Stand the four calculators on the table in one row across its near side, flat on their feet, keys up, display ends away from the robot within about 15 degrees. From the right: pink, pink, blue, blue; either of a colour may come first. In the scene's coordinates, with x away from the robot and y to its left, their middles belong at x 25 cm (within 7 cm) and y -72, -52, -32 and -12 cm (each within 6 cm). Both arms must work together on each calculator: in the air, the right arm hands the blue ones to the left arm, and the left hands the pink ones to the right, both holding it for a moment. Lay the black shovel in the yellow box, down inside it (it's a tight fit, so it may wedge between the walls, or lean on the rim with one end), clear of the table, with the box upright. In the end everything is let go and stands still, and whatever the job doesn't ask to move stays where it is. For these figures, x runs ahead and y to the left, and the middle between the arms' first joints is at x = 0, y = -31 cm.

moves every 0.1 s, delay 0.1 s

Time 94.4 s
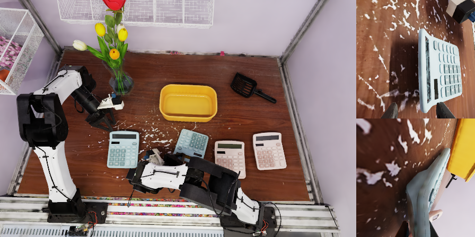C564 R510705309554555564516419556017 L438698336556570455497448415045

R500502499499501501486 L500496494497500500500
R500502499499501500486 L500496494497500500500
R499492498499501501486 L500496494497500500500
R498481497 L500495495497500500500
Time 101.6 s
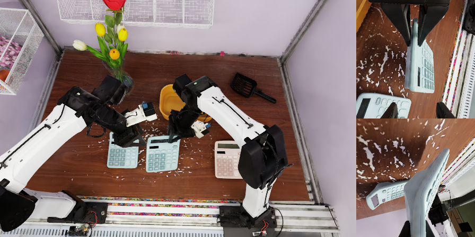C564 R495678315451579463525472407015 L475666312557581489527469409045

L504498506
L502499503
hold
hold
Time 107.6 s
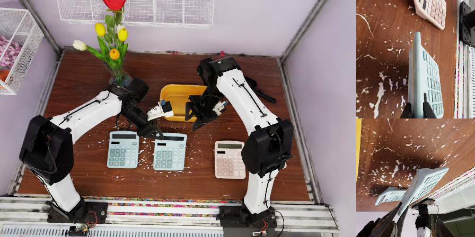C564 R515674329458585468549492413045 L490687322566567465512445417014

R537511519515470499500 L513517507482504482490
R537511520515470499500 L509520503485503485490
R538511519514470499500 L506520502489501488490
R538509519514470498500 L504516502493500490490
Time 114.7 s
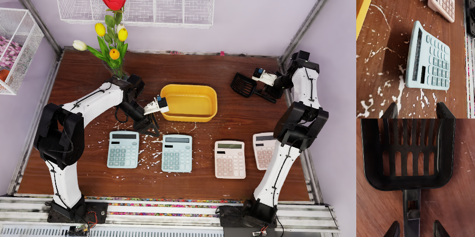C564 R601704385478593528548485587039 L484692329563570465511448415045

R495523500497501501500 L476472503524494521500
R496519499497501501500 L467470504523495521500
R495520497496501501500 L459471502522495522500
R495520496495500501500 L466478503517496517500
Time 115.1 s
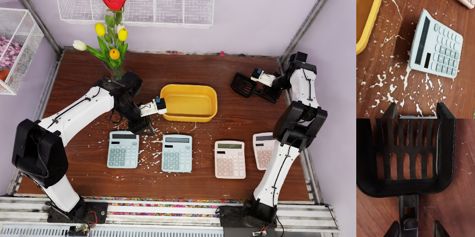C564 R601705386478593530548484586039 L477685329550585484521470407045

R495519496495500501500 L462481502515497516500
R495517496496500501500 L458482503515497516500
R496512497497500500500 L457481503515498515500
R499505498498500500495 L452478505517498515500
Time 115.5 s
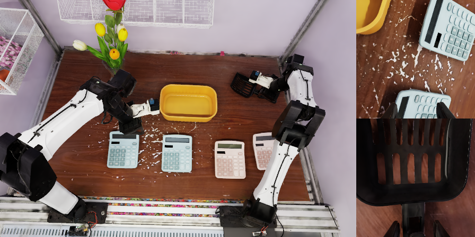C564 R600710385477594527548487587039 L468681328537593496527485405045

R501501500500500499495 L449477507518498515500
R502500501 L448479506518498515500
R502499501500500499493 L447480506518499515500
R502499501500500499493 L447480507518499515500
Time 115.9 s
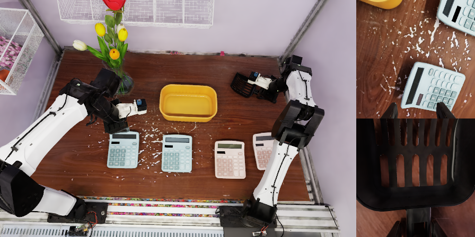C564 R599711385477594526548488587033 L454676329525596509530501405045

R502499501 L447480507519499514500
R502499501501500499472 L448480507519499515500
R501499501501500500472 L448479508519499515500
R501499501500500500478 L458480510517499513500
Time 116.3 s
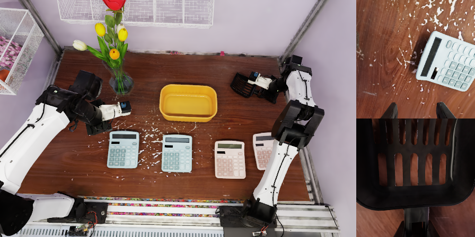C564 R600711385477594526548488587023 L439673329514597522531516406045

R501499501500500500478 L463482511516499512500
R501499501500500500478 L468483509515500511500
R499489500501500500490 L476485509513500508500
R498479501502500499490 L484485509511500506500
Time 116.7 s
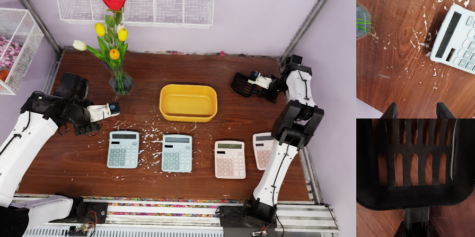C564 R600711385477594526548488587023 L429671330505595530530528409045

R495465502504500499490 L491486509509500504500
R491451502505501499490 L493488508508499503500
R489446502506501499490 L493488507508499502500
R483437503507501499490 L493488507508499502500
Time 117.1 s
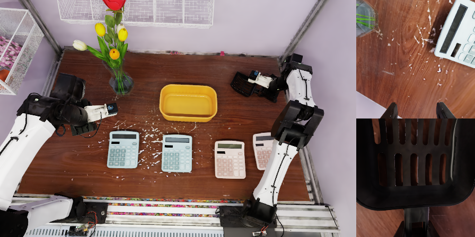C564 R599708385478594525549488587023 L428670331503594533528531409045

R480430503508501498490 L494490506506499502500
R478431502508502499490 L496493504504499501500
R473435500508502501490 L498497503
R469440498509502504490 L499498502
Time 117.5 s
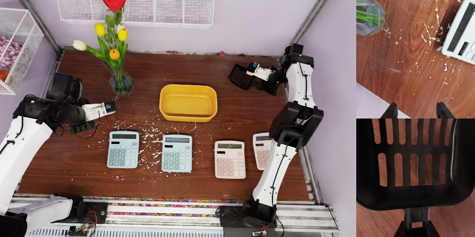C564 R594695387479593529549484586023 L426667332501593538528536411045

R469444499509502506490
R462454494507499508490
R456465489505496511490
R453474485504493512490
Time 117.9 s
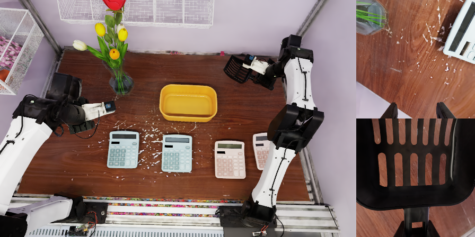C564 R585685386477592533549482585023 L426667333501592538529536411045

R450477487503491509490
R449475491503490507490
R448473493502490505490
R448475490501490503490
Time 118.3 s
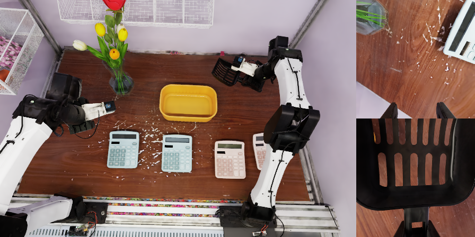C564 R571685383469591528543487589023 L426667333501592538529536411045

R449475489500490502490
R452480488500490501490
R454484486500490500490
R457491484499491499490
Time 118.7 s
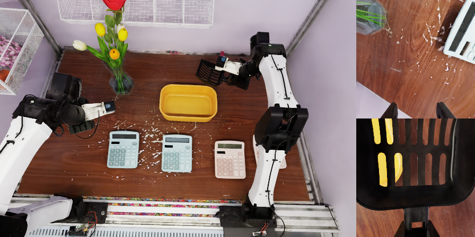C564 R554682381466591523531488594023 L426667333501592538529536411045

R459494482499491498490
R460497480500492498490
R461499478500492497490
R463495479502492498490
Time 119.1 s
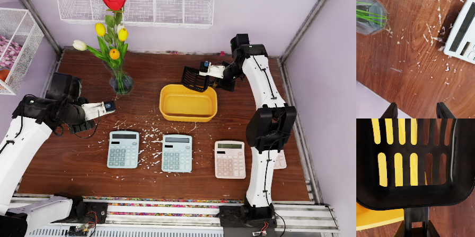C564 R540685377466593515520492598023 L426667333501592539529537412045

R475485489505495499490
R480482491507496500490
R482482492507496501490
R482485490506496501490
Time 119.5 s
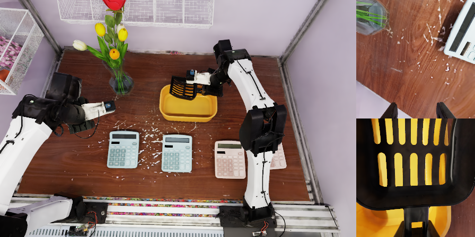C564 R530688372467594511512493599023 L426667333501592539529537412045

R483486491505496501490
R483486492505496501490
R487484493505497501490
R490483494505498501490
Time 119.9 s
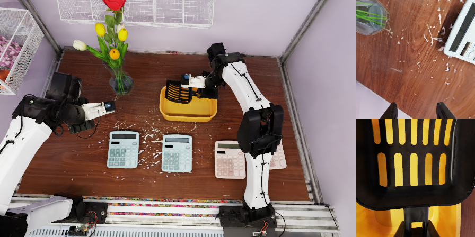C564 R525690370467594510507492599023 L426667333501592539529537412045

R492483494505499501490
R491482494505499501490
R491483494505499502490
R491482495505498502490
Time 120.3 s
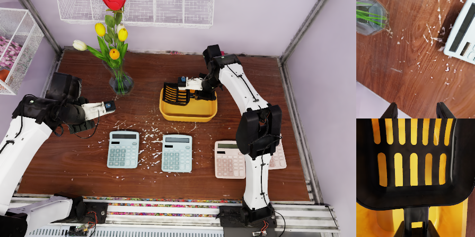C564 R523691368468594509505492600023 L426667333501592539529537412045

R494482496504499502490
R497481498504500502490
R498481498504500502490
R498481498504500502490
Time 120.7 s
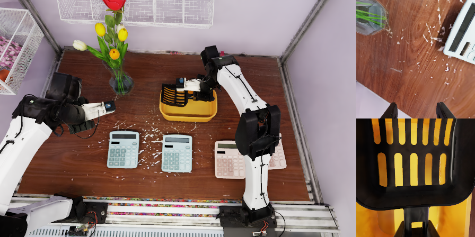C564 R522691368468594509504492600023 L426667333501592539529537411045

R498481498504500502490
R498481499504500502490
R498483498504500502490
R498488498503500501490
R498496499
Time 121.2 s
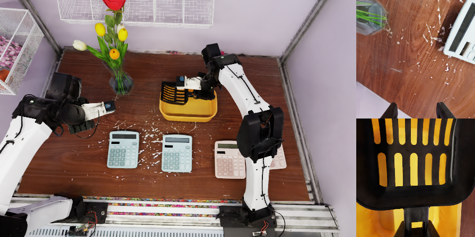C564 R521687367467594513504488599023 L426667333501592538529537411045

R499502500
R500505500
R501504501
R501504501
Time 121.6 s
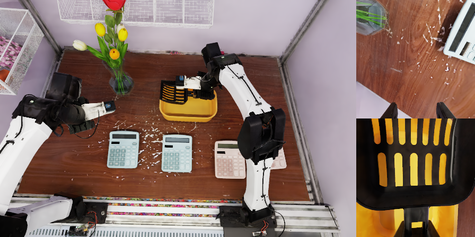C564 R521686367467593514504487599023 L426667333501592538529537411045

R501503501
R501503501
R501503501
R501503501
R501503501
R501503501
R500503500
R500503500
R500503500
R500503500
R500503500
R500502500
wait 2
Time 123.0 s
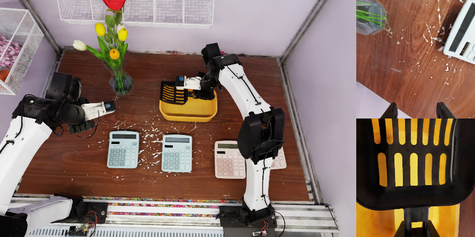C564 R521686367467593513504488599023 L426667333501592538529537411045

hold
R500507500
R500515500
R501527499
R501534499500501500490
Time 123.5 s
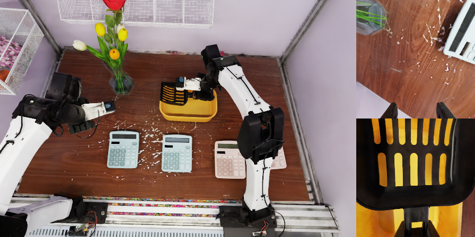C564 R521689367467594513504488599023 L426667333501592538529537411045

R502535501
R502532504
R501526507503501501490
R500524507503500501490
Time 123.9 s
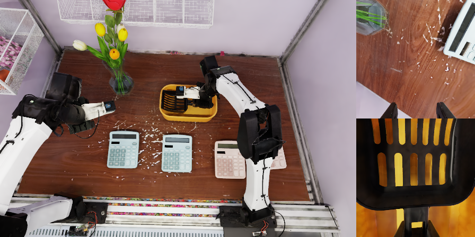C564 R522701365468594511504490599023 L426667333501592538529537411045

R499518505
R500516503
R501512501
R502511501
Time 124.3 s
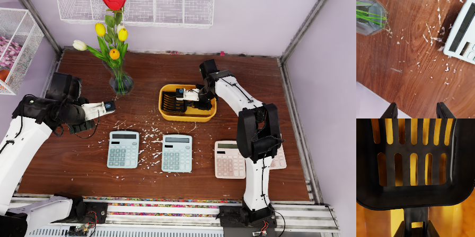C564 R521705366467593513505488599023 L426667333501592538529537411045

R502510500
R502510499
R502510499499500499516
R503509498499500499516
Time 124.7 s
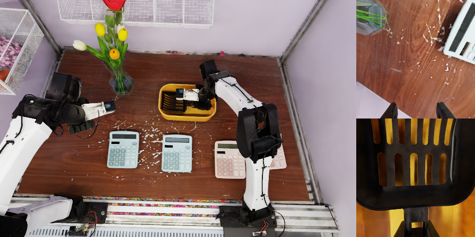C564 R521705367466593514505487599023 L426667333501592538529537411045

R503509498499500499515
R502504498
R501496501
R500494501
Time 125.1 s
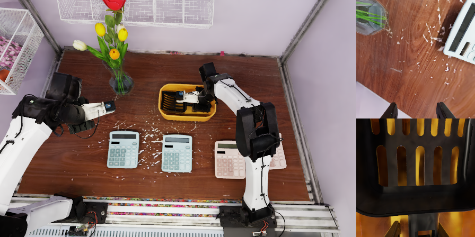C564 R522709366467594512505489599038 L426667333501592538529537411045

R500495501
R499495501
R499495500
R499495501
R499486501
R499476501
R499459501
R499444501
R503436492
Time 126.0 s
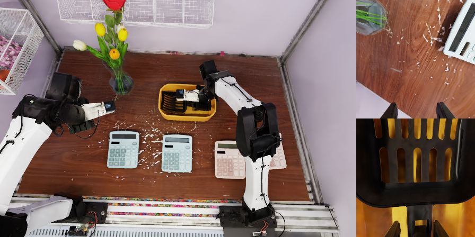C564 R522705367468594512505489599038 L426667333501592538529537411045

R507433482
R513442469
R516452462
R514470467
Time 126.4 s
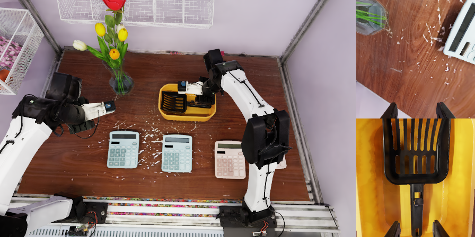C564 R523687363466593515505486599038 L426667333501592538529537411045

R510485474
R506495483
R505499486
R505495487
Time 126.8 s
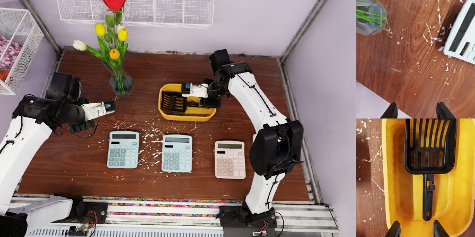C564 R526682356467593514505487599038 L426667333501592538529537411045

R504491489
R503490493
R502492495
R501495495
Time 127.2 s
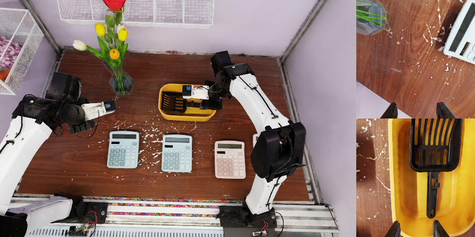C564 R527681354467593513505488599038 L426667333501592538529537411045

R501495495
R501495495
R501495496
R501496497
R500498498
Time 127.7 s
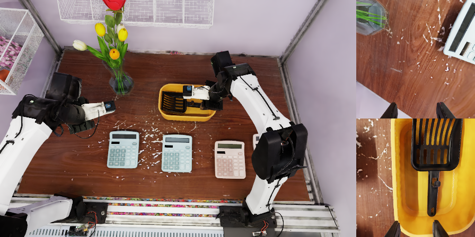C564 R527680353467593513505488599038 L426667333501592538529537411045

hold
hold
hold
hold
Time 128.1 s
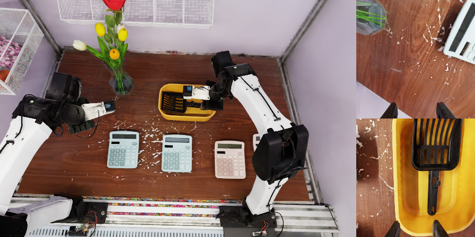C564 R527680353467593513505487599038 L426667333501592538529537411045

hold
hold
hold
hold
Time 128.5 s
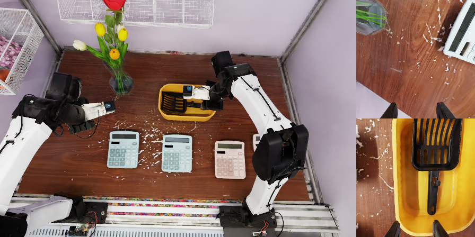C564 R527680353467593513505488599038 L426667333501592538529537411045

hold
hold
hold
hold
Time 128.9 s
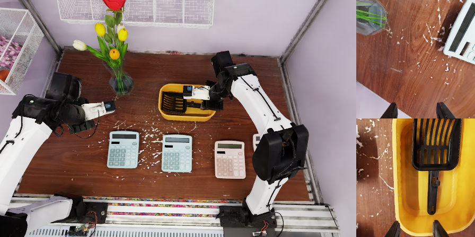C564 R527680353467593513505488599038 L426667333501592538529537411045

hold
hold
